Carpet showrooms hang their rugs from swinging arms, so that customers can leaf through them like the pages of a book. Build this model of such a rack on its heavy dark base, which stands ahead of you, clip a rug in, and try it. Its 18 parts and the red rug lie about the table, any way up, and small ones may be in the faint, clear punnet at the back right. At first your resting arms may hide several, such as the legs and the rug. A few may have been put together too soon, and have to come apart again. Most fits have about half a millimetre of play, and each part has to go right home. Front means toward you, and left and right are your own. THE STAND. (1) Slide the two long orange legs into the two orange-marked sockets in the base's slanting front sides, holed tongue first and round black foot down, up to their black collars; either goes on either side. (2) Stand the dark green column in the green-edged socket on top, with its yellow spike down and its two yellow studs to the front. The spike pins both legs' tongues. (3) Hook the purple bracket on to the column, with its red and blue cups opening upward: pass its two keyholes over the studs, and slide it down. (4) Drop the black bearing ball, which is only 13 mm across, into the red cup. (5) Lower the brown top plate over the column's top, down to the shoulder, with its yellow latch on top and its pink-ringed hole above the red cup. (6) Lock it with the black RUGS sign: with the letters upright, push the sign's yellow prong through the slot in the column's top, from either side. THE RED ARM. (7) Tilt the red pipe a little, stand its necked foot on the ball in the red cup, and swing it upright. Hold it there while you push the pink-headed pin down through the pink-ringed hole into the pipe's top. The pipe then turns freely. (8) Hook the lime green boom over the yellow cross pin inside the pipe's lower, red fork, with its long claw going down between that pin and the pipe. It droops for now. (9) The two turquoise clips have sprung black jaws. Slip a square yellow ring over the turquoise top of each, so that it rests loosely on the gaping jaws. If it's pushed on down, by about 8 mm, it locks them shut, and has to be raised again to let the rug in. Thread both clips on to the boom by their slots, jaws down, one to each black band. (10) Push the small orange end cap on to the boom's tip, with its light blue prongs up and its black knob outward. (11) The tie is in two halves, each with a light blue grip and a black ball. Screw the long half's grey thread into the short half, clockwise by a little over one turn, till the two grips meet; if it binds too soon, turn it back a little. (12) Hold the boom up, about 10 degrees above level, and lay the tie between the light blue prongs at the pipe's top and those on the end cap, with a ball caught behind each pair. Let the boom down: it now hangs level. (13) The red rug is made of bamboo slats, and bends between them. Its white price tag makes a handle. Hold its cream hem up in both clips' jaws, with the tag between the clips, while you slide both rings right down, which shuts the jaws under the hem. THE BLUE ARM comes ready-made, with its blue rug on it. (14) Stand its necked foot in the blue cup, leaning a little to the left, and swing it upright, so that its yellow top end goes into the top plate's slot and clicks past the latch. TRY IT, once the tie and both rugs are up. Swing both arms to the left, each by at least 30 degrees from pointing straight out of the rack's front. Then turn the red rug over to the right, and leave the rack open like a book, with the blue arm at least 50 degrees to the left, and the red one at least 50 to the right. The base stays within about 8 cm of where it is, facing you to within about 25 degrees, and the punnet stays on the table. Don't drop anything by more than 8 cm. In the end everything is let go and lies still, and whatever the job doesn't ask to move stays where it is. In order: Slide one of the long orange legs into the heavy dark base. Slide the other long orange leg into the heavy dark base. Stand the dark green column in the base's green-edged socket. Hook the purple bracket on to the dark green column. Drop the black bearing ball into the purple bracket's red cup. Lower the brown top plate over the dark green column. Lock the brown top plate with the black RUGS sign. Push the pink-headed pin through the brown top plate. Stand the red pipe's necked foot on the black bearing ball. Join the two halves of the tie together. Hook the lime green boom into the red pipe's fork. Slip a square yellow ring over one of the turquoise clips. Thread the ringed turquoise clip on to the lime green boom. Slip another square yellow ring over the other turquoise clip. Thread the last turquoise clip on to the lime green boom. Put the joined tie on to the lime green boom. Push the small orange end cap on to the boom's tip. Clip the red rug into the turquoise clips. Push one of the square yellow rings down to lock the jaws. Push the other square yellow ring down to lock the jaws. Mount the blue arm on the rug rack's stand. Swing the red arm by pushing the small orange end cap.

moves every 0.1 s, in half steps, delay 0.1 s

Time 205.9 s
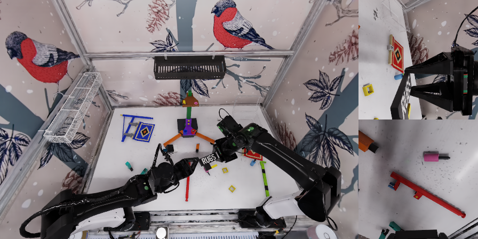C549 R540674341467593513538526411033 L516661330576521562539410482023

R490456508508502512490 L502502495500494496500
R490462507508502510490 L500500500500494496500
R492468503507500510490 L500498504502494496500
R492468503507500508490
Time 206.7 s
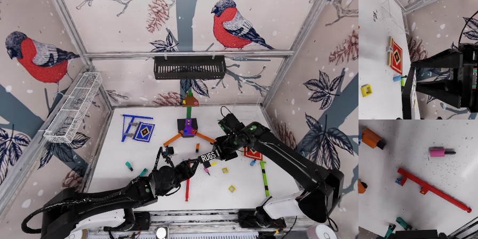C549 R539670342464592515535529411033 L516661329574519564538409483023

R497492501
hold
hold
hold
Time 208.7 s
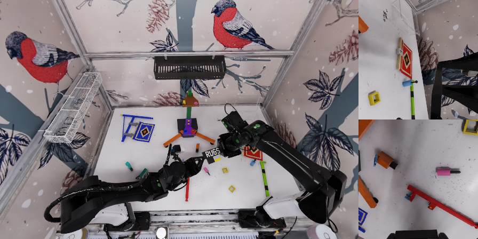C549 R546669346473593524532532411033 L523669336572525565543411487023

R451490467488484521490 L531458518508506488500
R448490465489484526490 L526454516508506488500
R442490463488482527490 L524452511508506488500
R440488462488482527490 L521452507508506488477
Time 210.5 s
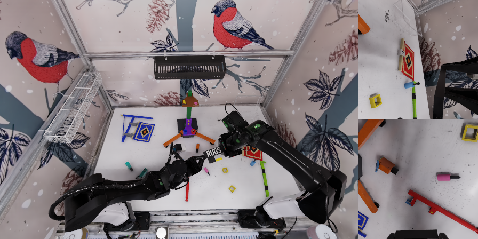C549 R547669347475594525531532411033 L524670338571526566544411487022

R440490462488482527490 L491444481508506486500
R440490462488482527490 L481442474508506486500
R448490465488484523490 L480446471508506486500
R459492475492488518490 L483458475504504491500
R479494488498494510490 L487484481
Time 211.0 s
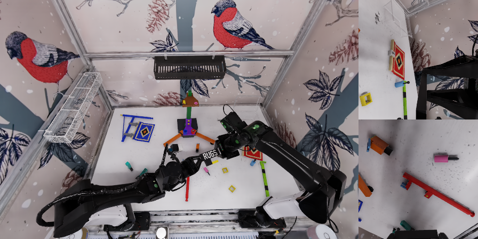C549 R541669343465592517535530411033 L521663334573519565538409484022

R495496502 L487496485
R504498506 L486502487
R506500505 L482502487
R506500505 L480500487
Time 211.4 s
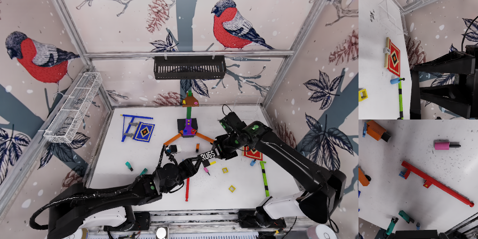C549 R538668342461591515536530412033 L520661332575518564537409483022

R507500503 L479500488
R505500502 L481502489
R505500502 L488502492
R505500502 L491504496
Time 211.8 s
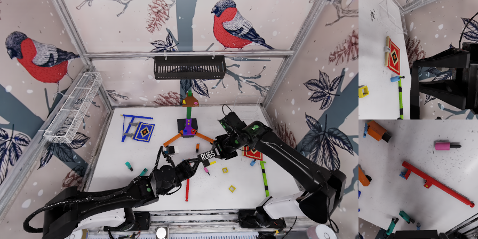C549 R538668342461591516535531412033 L517661330575518564536408483022

R504500500 L494504499
L494502499
L496500500
L496500500
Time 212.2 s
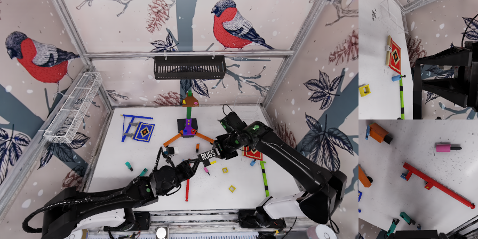C549 R539668342461591517535531412033 L517661329575519564537409483022

L496498500
hold
hold
hold
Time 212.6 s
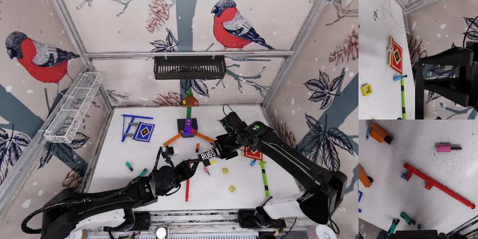C549 R539668342461591517535532412033 L516661329574519564538409484022

hold
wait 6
L515502516503500499500
L530504531503500497500
L542504539
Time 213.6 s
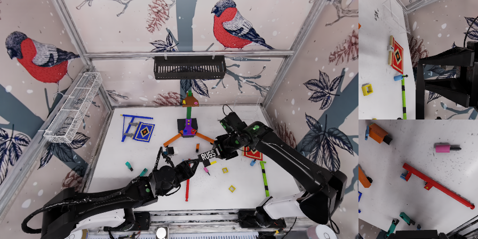C549 R539668342462591517535531412033 L517663330574521564539409484022

L543492537506502492500
R490498493496498505490 L534478526507502490500
R481496485493494510490 L532474521507504490500
R472494479492490514490 L533470519507504490500
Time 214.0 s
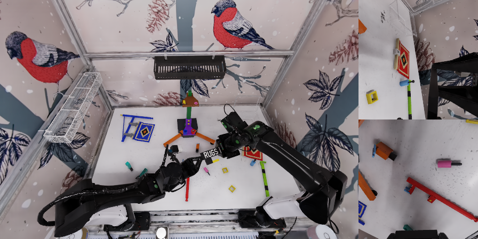C549 R543669345469592522533533411033 L521667335572523566541410486022

R467494476489488515490 L533470519507506490500
R462492472488486517490 L532468517509506491500
R458492468487484518490 L533466515509506489500
R454492466487484520490 L533466515509506489500
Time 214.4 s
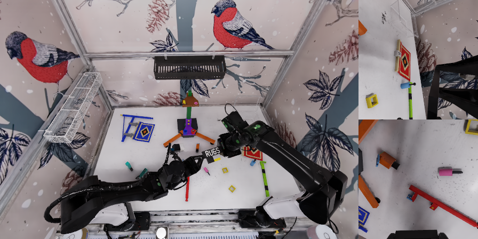C549 R545669347473593525531533411033 L523668337572523566542410487022

R450492464486482522490 L533464515509506489500
R445490462485480524490 L528460510509506489500
R441490460484480526490 L524460506509508489500
R439490460484478526490 L523458504509508489477
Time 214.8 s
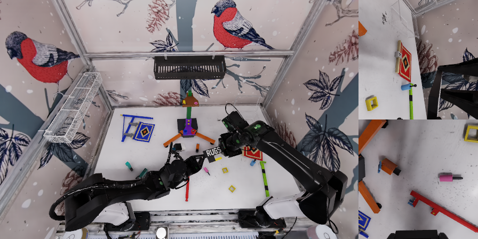C549 R547669347475593527530533411033 L524669338571524566542410487022

R440490458484478526490 L522458501509508489477
R440490458484478526490 L517470501508506493492
R440490458483478528490 L513480501506504496500
R440490458483478528490 L513480501506504496500
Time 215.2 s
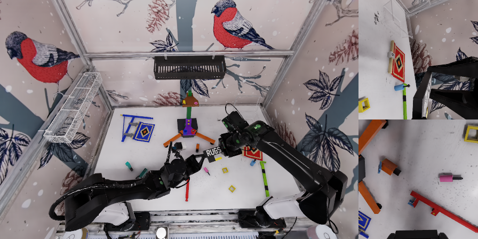C549 R547669347476593527530533411033 L525666338573520565539409485000

R440490458483478528490 L512480503504504495500
R440490458483478528490 L512480503504504495500
R440490458483478528490 L513480501506504496500
R440490458483478528490 L513480501506504496500
R440490458483478528490 L513480501504504495500
R440490458483478528490 L513480501504504495523
R440490458483478528490 L513480501506504496523
R440490458484478526490 L513478501507506494517
R461492474490486517490 L513476501505506494500
R485494493497494507490 L496484489503504497500
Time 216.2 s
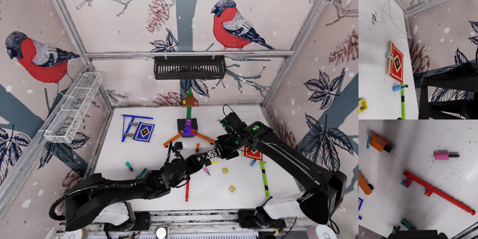C549 R540669342464592518534531411033 L526664338574519565537409484022

R497496503 L477492479
R501498507 L463494470
R503498508 L456502467
R507500510 L464508468
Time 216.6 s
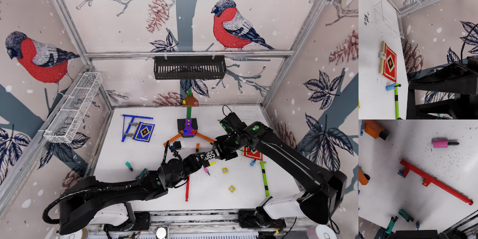C549 R538668341460590514535530411033 L524661336575516564535408482022

R508500510504504495490 L476512476
R508502510504504495490 L479514479
R507502508 L480514482
R504500506 L479512479
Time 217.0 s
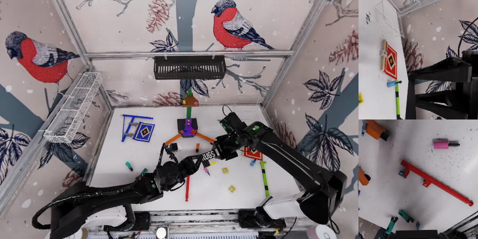C549 R538668341460591515535530412033 L520660333575516564535408482023

R503500503 L479512479
L479510479
L478510481
L482512485
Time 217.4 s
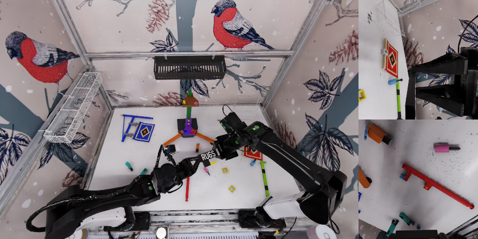C549 R539668342462591517535531412033 L518659331575515564535408481023

R496500498 L484524491498498505500
R495500498 L488536492496498509500
R495500498 L490536493496498509500
R495500496 L491530496496498509500
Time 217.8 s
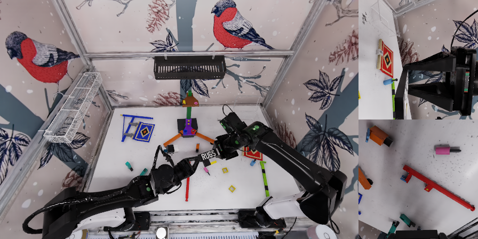C549 R539668342463591518535531412033 L517657330576513564533408480023

R497500497 L491530496496498509500
R497500497 L491526496497498507500
L493516497
L496506498
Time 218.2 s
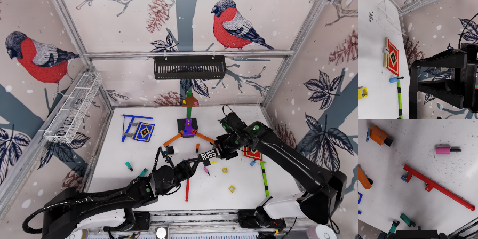C549 R539668342462591518535532412033 L517661330575517564536408482023

hold
hold
hold
L515502516
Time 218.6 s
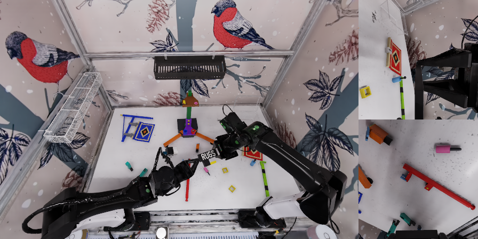C549 R539668342462591517535531412033 L516661330574517564537409482023

L528504530499500502500
L528502530
L532484532
R494500495 L534476531503504493500
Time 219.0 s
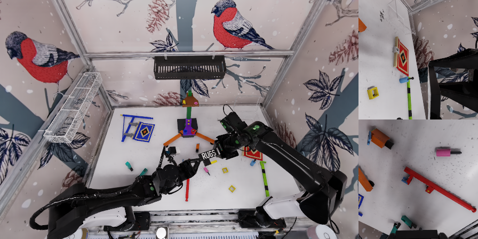C549 R540668343464591519534532411033 L518666332573522565541410485023

R491498491497496503490 L535474529504504491500
R484498486495492506490 L536472527505504489500
R476496480491490509490 L535470525505504489500
R471494476490488513490 L536466523505504489500
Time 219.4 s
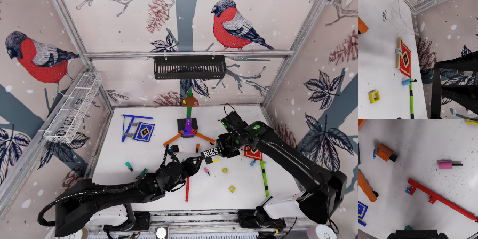C549 R543669345469592523532532411033 L521668335572524565542410486023

R464494473491486516490 L532464521506506487500
R459492469490484517490 L533460519508506488500
R456490467489484519490 L535460520508506486500
R454490466488482521490 L535458520508506486500
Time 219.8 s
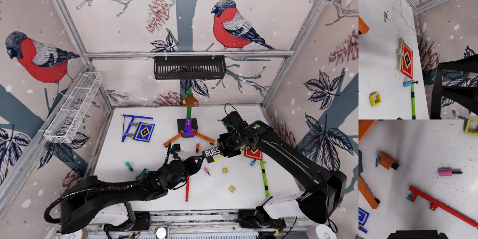C549 R546669347473593525531533411033 L523669337572525565543411487023

R451490463488482523490 L530456516508506486500
R446490460485480524490 L528454510508506486500
R444490459485480524490 L525454507507506485477
R445490458485480524490 L524454506507506485477
